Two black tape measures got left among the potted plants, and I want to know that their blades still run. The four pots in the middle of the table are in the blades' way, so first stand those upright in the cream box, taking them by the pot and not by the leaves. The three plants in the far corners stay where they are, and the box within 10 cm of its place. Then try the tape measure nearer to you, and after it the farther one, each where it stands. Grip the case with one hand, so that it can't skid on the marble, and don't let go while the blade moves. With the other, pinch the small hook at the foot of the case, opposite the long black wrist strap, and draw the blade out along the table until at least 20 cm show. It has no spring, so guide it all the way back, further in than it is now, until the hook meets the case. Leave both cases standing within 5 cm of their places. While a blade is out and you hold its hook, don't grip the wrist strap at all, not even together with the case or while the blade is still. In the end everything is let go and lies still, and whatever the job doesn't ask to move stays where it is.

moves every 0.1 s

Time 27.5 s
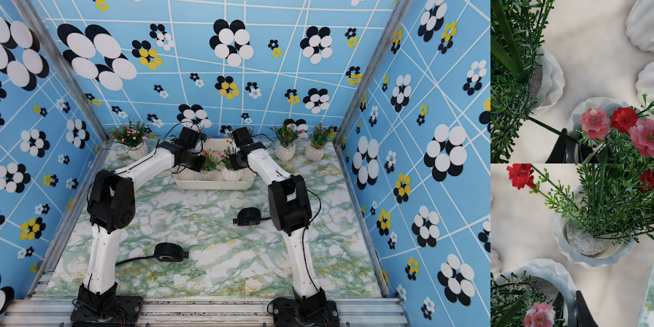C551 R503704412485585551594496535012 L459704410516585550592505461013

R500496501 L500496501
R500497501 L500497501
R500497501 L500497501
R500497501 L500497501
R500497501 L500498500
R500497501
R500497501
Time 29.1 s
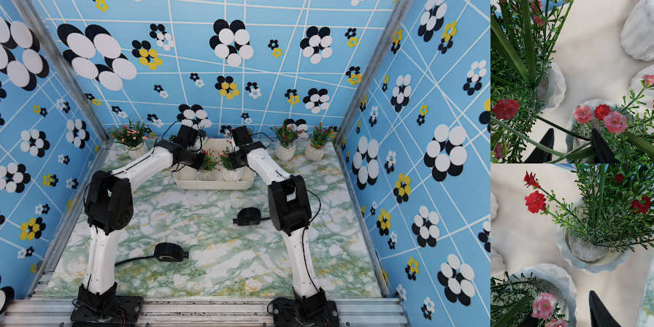C551 R502702414484583553593495535038 L460700411518583553592505461037

R504494492 L498502494497500501500
R505484488 L497492491497500501500
R507469481498494500500 L495478484498504500500
R508456475499489502500 L494463479500508497500
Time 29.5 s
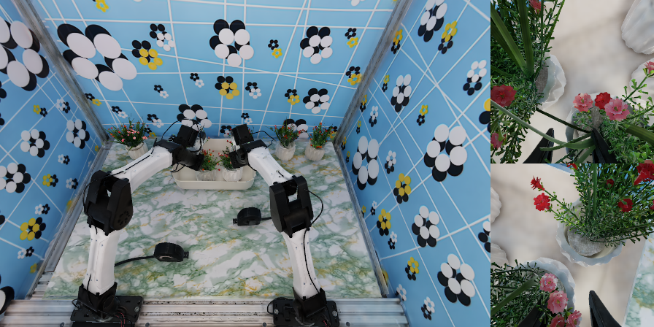C551 R503697411484583553593494537038 L459699408517585550591505460037

R503458462500482504500 L490456466503515494500
R496469449499477505500 L488460454504520492500
R488492438498475505500 L482479444504523492500
R478507436499474506500 L483493442505524491500
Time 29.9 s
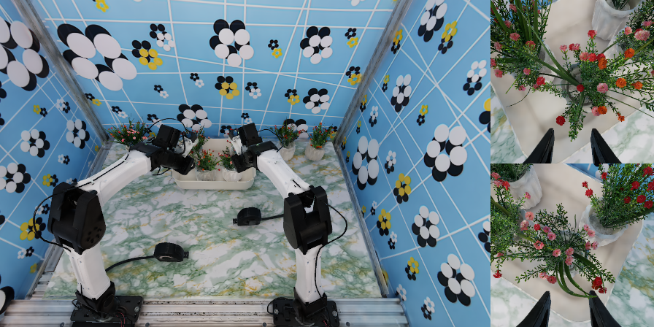C551 R503686395472582549584497554038 L453688393531582548584500446037

R472515435500473506500 L486502439506526491500
R463514434502472508500 L489503439507527490500
R461509436504471509500 L491499440509528488500
R463505437505472510500 L491497440510528487500
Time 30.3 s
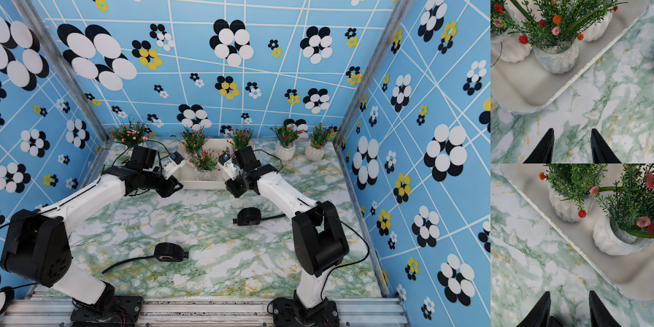C551 R494692372457581539567500574038 L446690372548577542570495429037

R464505438505473510500 L491497438509528487500
R465506437504473510500 L491499435509529488500
R466509436503473510500 L491501433508529488500
R467511435502473510500 L490505428506530488500
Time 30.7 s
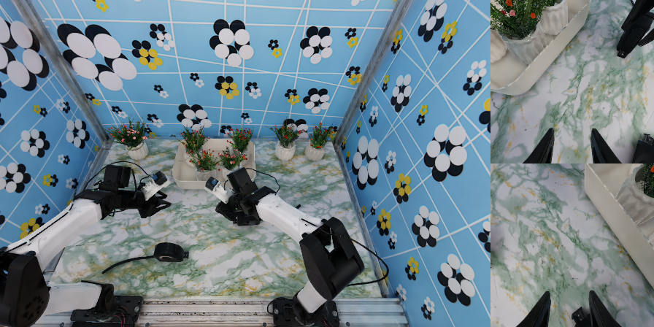C551 R485695352443577528545501589038 L440689354564568536551497414037

R468515435502473510500 L491509426504530488500
R469519436502473509500 L492512424503530488500
R472522443502475509500 L494514427502529488500
R475522450501478509500 L496514430502527488500
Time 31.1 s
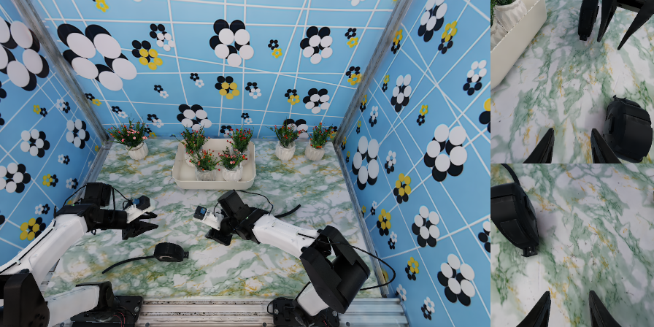C551 R476702332433573513520501598038 L433693336575562523530500405037

R479520461501481508500 L499512439501523488500
R482518467501484507500 L501510446500520488500
R486516475500487506500 L503507456499516489500
R490518479498490504500 L504504463498512490500
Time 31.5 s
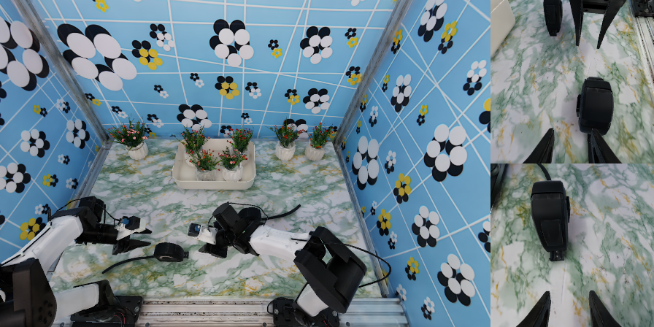C551 R471706323428569505506498600038 L431697324580559512513503401037

R494514486497493502500 L507499473497508491500
R497511490497495501500 L508497480496505491500
R499509491497496501500 L508497485494502492500
R500510492496497500500 L507497487493500492500
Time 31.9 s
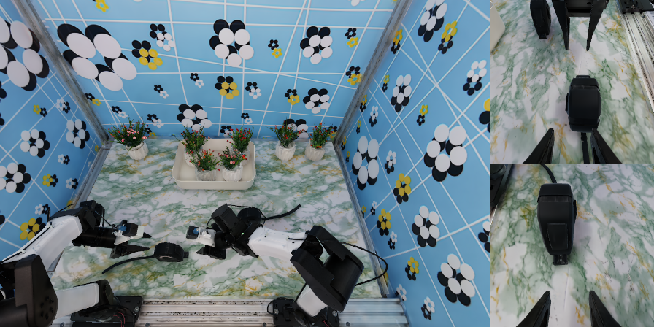C551 R470706322426567505503497600038 L431697321581558508506506400037

R501511491496497500500 L507497488492499492500
R502511491495497499500 L507497488492499492500
R502511492496498499500 L506498489493499493500
R501507494497498499500 L504498493495499495500
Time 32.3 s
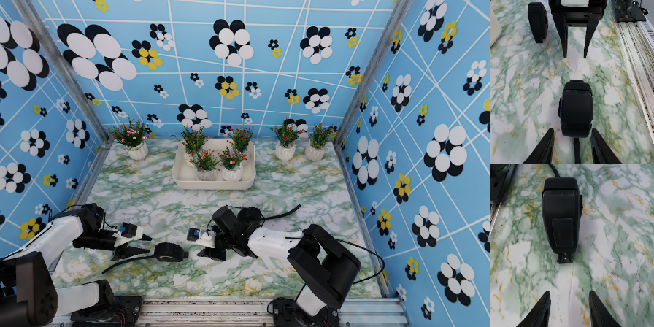C551 R470709320426567501501500600038 L432697319584553506507501400037

R501503497 L502498496497499497500
L501499499
hold
hold
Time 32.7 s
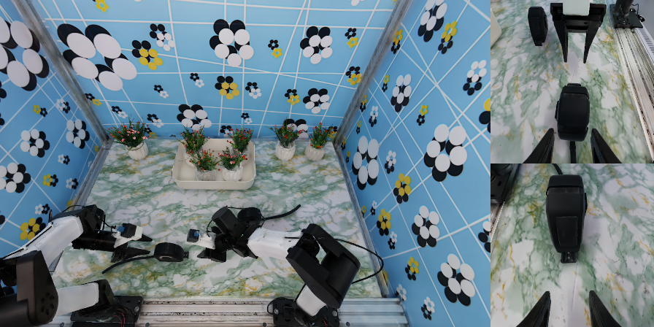C551 R470709319426567500500501600038 L432696318586552506507499400037

hold
R491507500500501500508 L506510500500502500538
R481514499500501500508 L511519499500504500538
R476517500500502500505 L516527501501505500521
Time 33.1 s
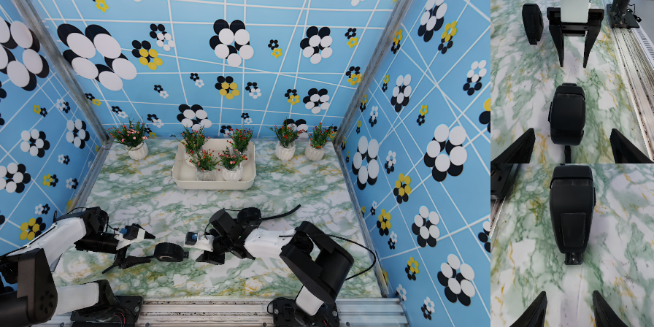C551 R468713317427569496498503600045 L435699316586551502505496400074

R476512505501503501500 L516527505503505500500
R478502511503505503500 L514523510505503500500
R480497513504505504500 L511519512506502500500
R484496512504505503500 L508513512506501500500
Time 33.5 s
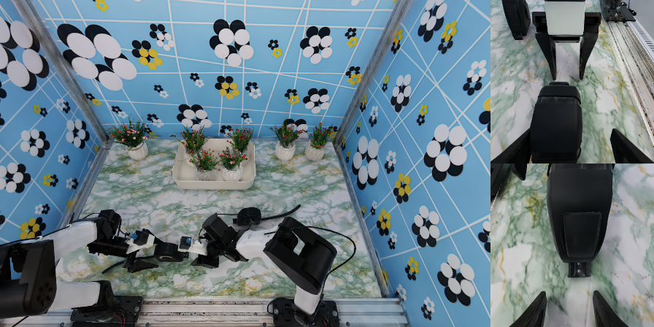C551 R463718316428569496498503600046 L439707315586550497500495400075

R488495511503504502500 L506511512505500500500
R491494510502504502500 L506509510505500500500
R493493510502504502500 L506509508504500500500
R494494509502504502500 L506508507504500500500
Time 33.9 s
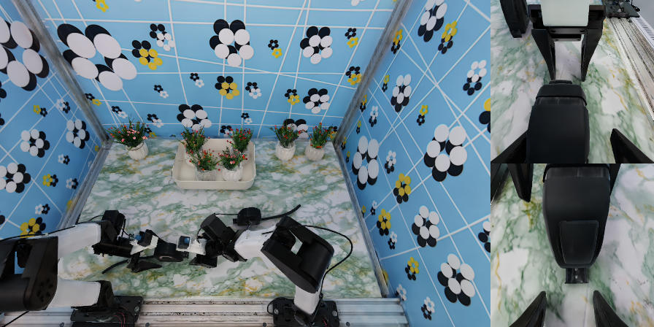C551 R462718317427568497498502600046 L440710316586550497499496400075

R495495508502504501500 L506508508504499500500
R495495508502504501500 L506508508504500500500
R496496507501503501500 L506506508503500500500
R496496505 L504503509504500500500
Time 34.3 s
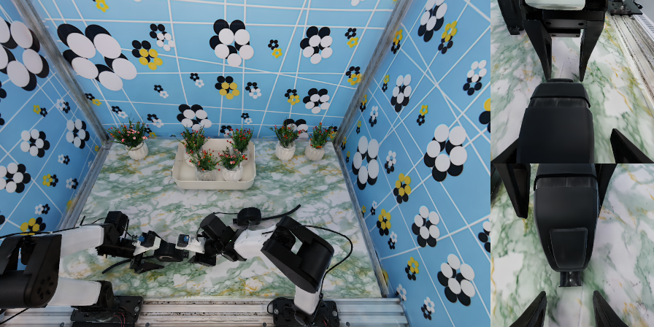C551 R461717319426568500500501600046 L442712316586550498500496400075

R498498503 L503501507504500500500
L502500506503500500500
L502500505503500500500
L502499505503500500500
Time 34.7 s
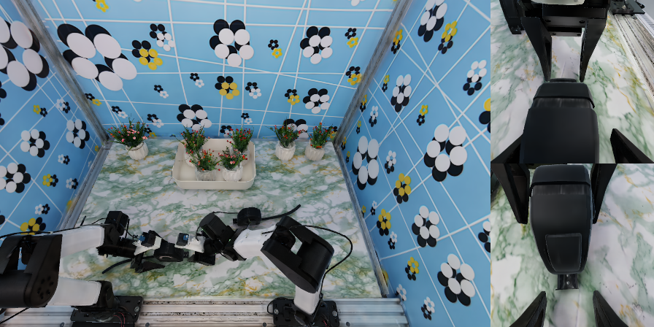C551 R461716319426567500501501600046 L442713317586551498500496400075

L502499505503500500500
L501499504503500500500
L501499503
L500499502
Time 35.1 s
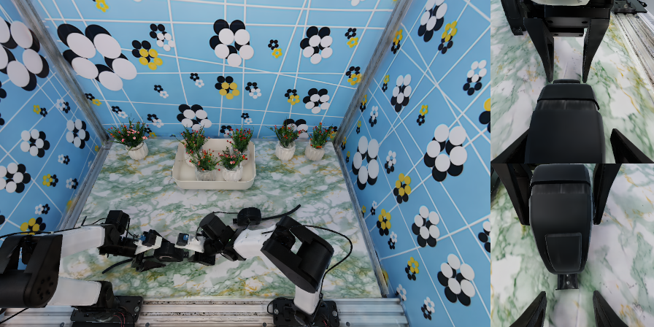C551 R461716319426567500501501600046 L442713318586551499500498400075

hold
hold
hold
hold
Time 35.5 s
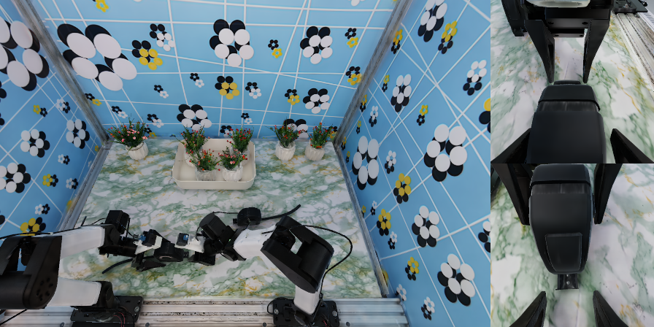C551 R461716319426567500501501600046 L442712318586551500500499400075

hold
hold
R500502499 L500500500500500500460
R499503499 L500500500500500500460
R498504499 L500500500500500500460
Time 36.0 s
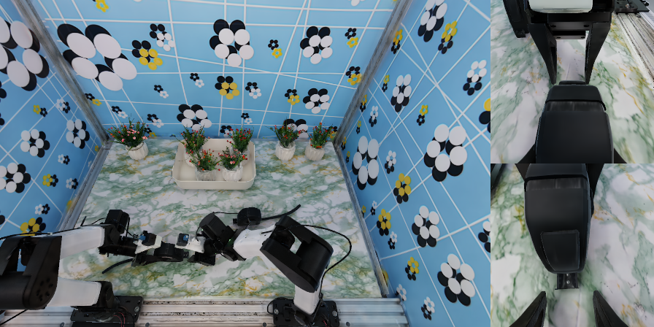C551 R461717319427568500501501600046 L442712318586550500500500400043

R497503499 L500501498498500500460
R496502499 L500501498498500500460
R496501499 L500501498498500500460
R496500498 L500501498
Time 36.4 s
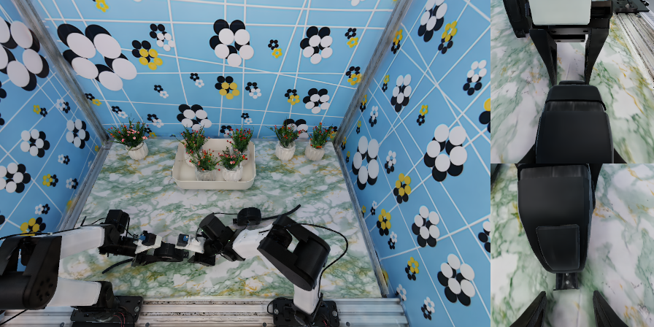C551 R461719319427568500501501600046 L442712318586550500500500400043

R496499498 L500501498
R497498498 L500501498
R498499499 L500501498
R498499499 L500501498
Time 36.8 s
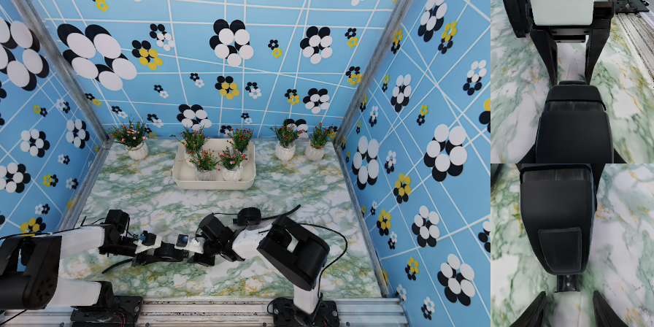C551 R460718319426568500501501600046 L442712318586550500500500400043

L500501498
L500501498
L500501498
L500501498
L500501498
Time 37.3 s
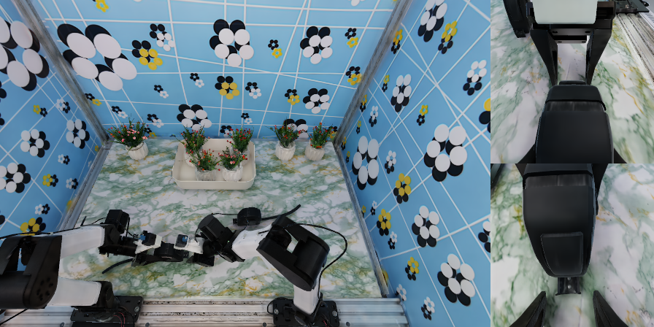C551 R460718319426567500501501600046 L442712318586550500500500400043

R501500500500500500460 L500501498
R501500500500500500460 L500501498
R500500500500500500475 L500501498
R501500501501500500479 L500501498
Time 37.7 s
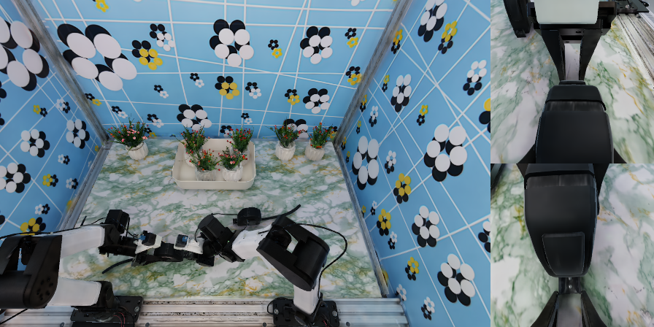C551 R460718318426567500501501600022 L442712318587550500500500400043

R501500501501500500479 L500501498
R501500501501500500479 L500501498
R511500501 L500501498
R521500501 L500501498
R535500500 L500501498
R547500499 L500501498
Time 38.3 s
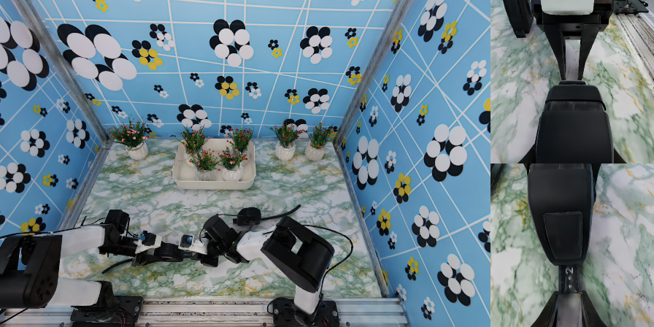C551 R463718318425567501502501600022 L442712318587550500500500400043

R553500498
R554500498
R554500497 L500501498
R554500497
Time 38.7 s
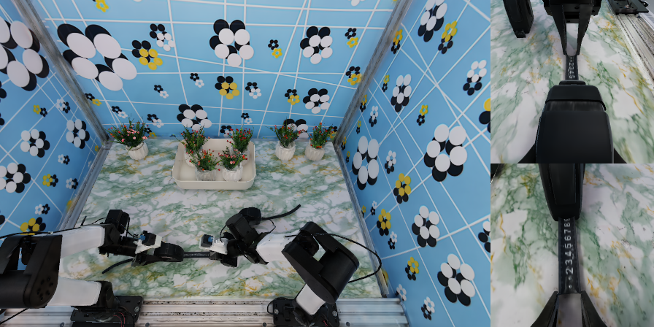C551 R481718319425567502503501600022 L442712318587550500500500400043

R554499496
R554499496
R553499495
R552499495
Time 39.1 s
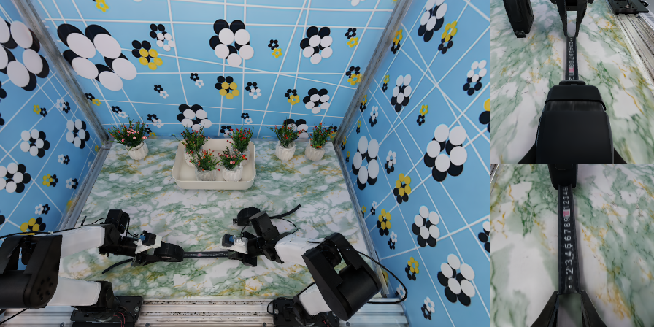C551 R497718319426567502503501600022 L442712318587550500500500400043

R546500494
R541500494
R531499493
R524499493
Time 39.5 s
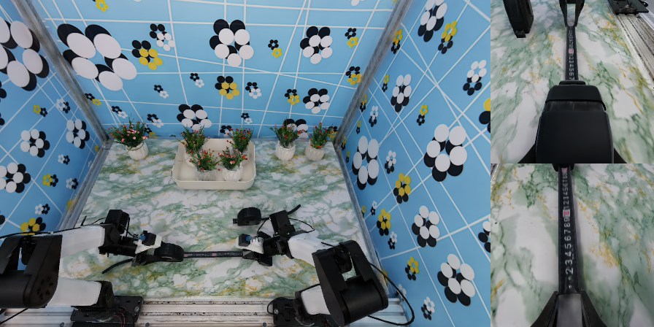C551 R509718320425567502503501600022 L442712318587550500500500400043

R515499493
R509499493
R505498493
R504498494
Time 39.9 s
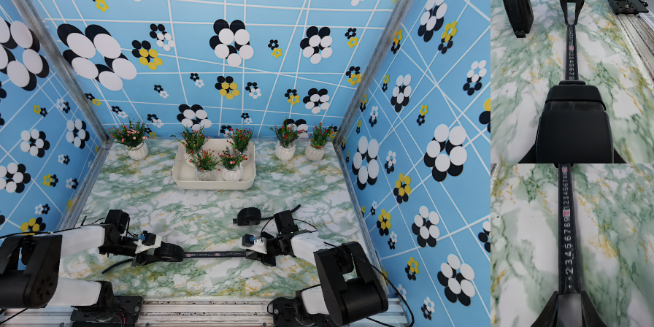C551 R511718320425566502503501600022 L442712318587550500500500400043

R503498494
R503498494
R503498494
R501499495
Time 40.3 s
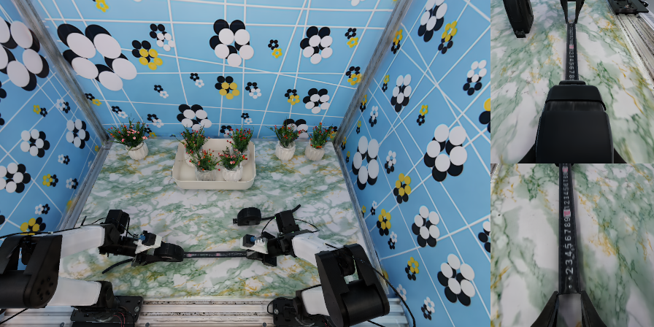C551 R512718319426567502502500600022 L442712318587550500500500400043

R500500495
R499500495
R499500497
R499500498
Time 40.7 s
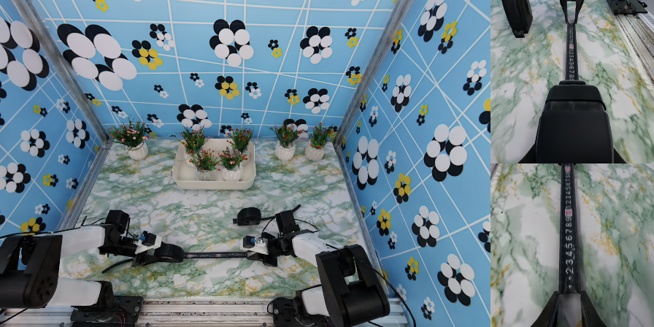C551 R512718319426567501501499600022 L443712318587550500500499400043

R499500498
R499500498
R499500498
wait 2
R489500498
R478500498
R466500499
R458500500
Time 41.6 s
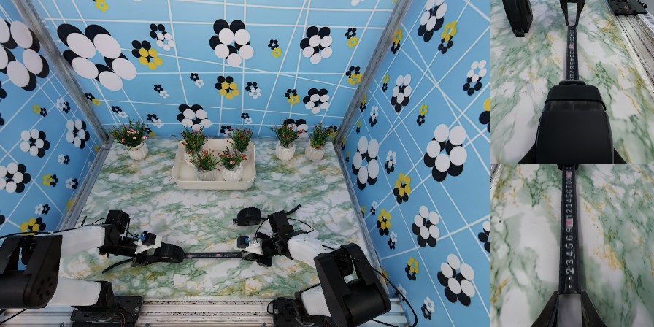C551 R506718319427568501500499600022 L442712318587550500500499400043

R455500500
R454500501
R453499501499502502490
R453499501499503502490
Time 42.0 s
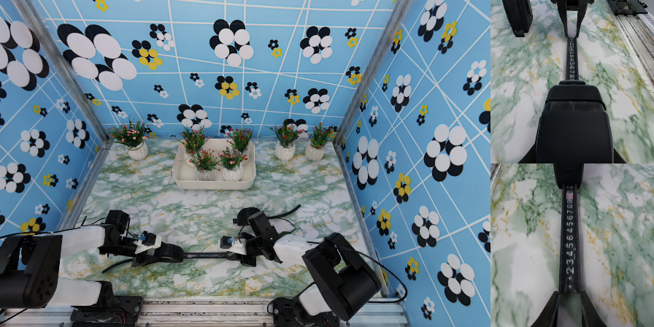C551 R493718318427568500499499600022 L442712318587550500500499400043

R453499501498503501490
R453499501498503501490
R453499501498503501490
R453500501498504502490
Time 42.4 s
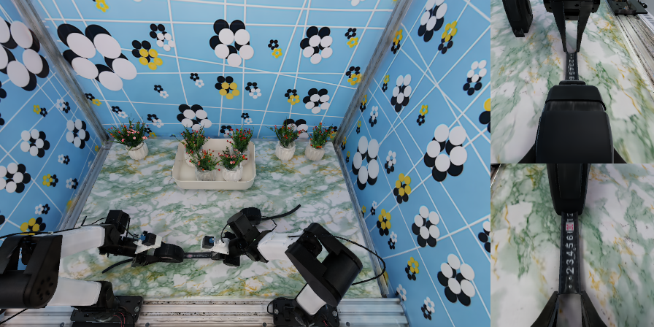C551 R479718318427569499498499600022 L442712318587550500500499400043

R453500501498504502490
R454500501498504502490
R466500501498505502490
R470499502498505502490
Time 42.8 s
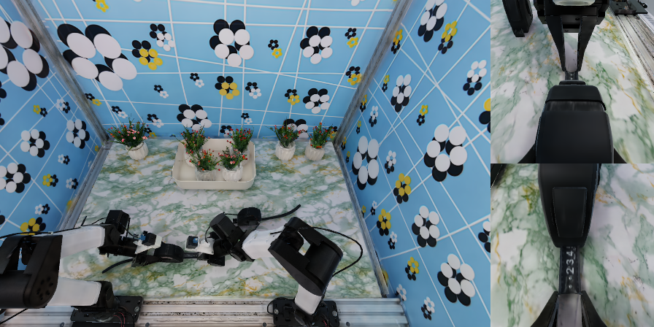C551 R468718318427568499497499600022 L442712318587550500500499400043

R473500502498505501490
R474500502498505501490
R476500502498505501490
R479500503498505502490
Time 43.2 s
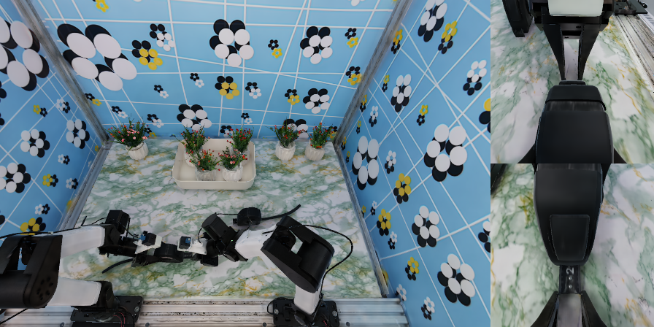C551 R463718318427569499497499600022 L442712318587550500500499400043

R479500503498505502490
R481500503498505502490
R482500503498506502490
R482500503498506502490
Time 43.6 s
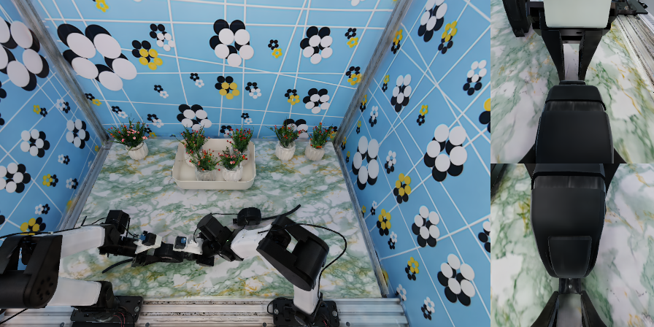C551 R459718318427568498497499600022 L442712318587550500501498400043

R482500503499505502490
R481500504499505502490
R484500504499505502490
R487500504499505501490
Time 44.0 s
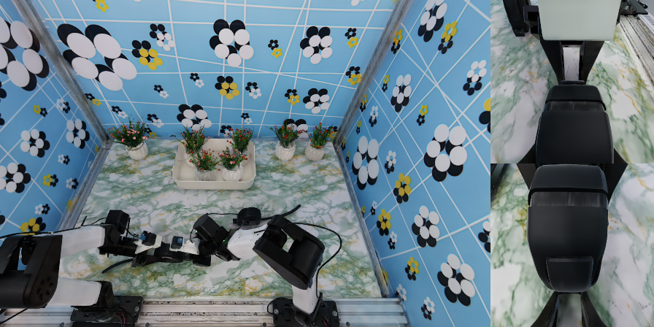C551 R457718318427568498497500600022 L442712318587550500501498400043

R489500504499505501490
R490500504499505501490
R490500504499505502490
R490500504499505502490
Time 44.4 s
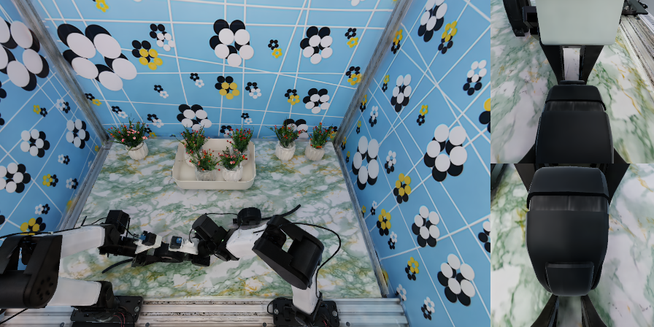C551 R456718318427569498497500600022 L442712318587550500501498400043

R492500504499505502490
R493499504499505502490
R493500504499505502490
R497500504499505502529
R501500504499505502529
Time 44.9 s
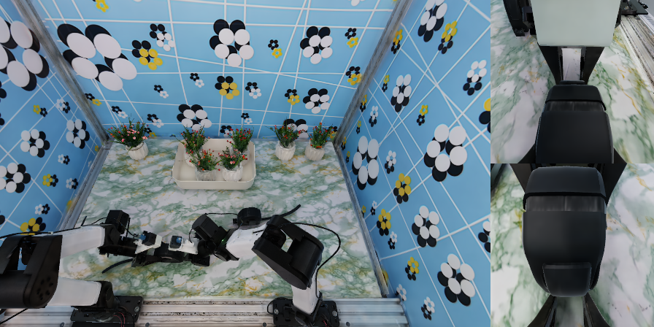C551 R456718318428569498498501600037 L442712318587550500501498400043

R501500503500504502525
R501498504501503502500
R507495504501503502500
R513491505501503502500
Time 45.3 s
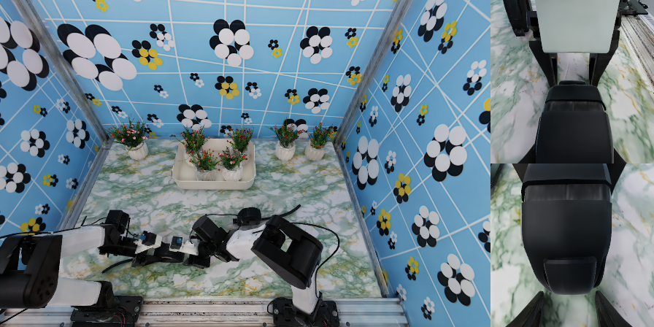C551 R457719317428569498499502600050 L442712318587550500501498400043

R519488505501503503500
R522486504501502502500
R519485506501502503500
R514485506502501503500
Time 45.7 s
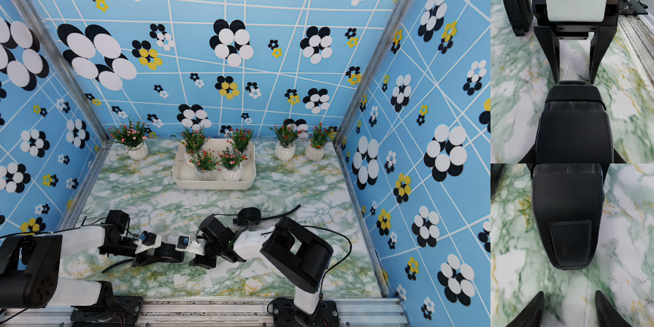C551 R462718317428570499501502600050 L442712318587550500501498400043

R509488504502500503500
R506490503502500503500
R504491503502500503500
R503491504502500503500
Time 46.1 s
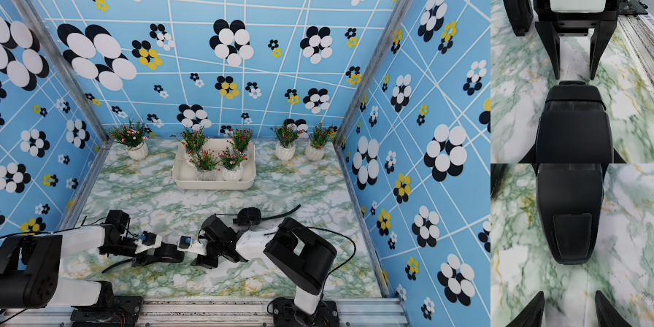C551 R463718317428570499500502600050 L442712318587550500501498400043

R502490505502501503500
R502490505502501503500
R502491504502501503500
R501495502
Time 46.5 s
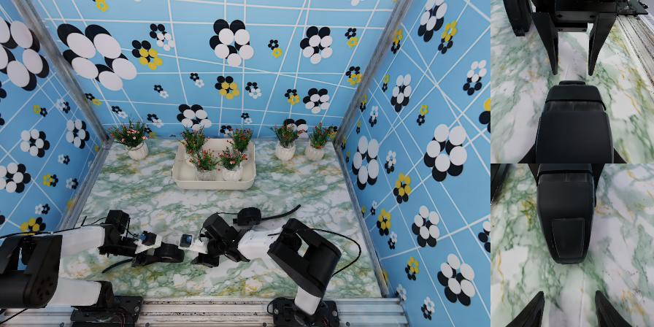C551 R464716318427568500501501600050 L442712318587550500501498400043

hold
R499499502
R498499502
R498499502
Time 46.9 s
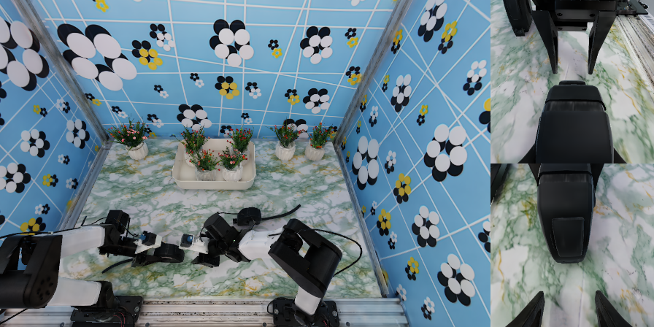C551 R464715318427568500501501600050 L442712318587550500501498400043

hold
hold
hold
hold
hold
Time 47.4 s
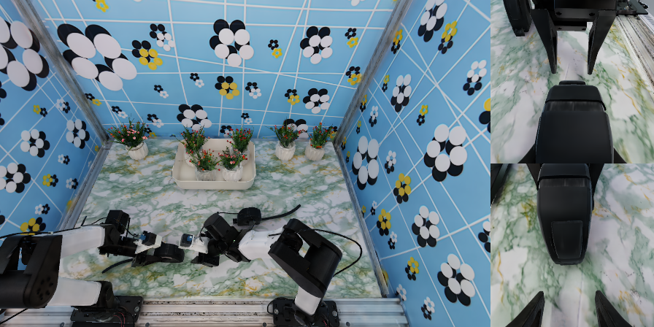C551 R464715318426567501501500600050 L442712318587550500501498400043

R500501499499500500526 L500500500502501500540
R500501500499500500526 L500500500502501500540
R500501500500500500514 L500499501502501500540
L500496511506500499508
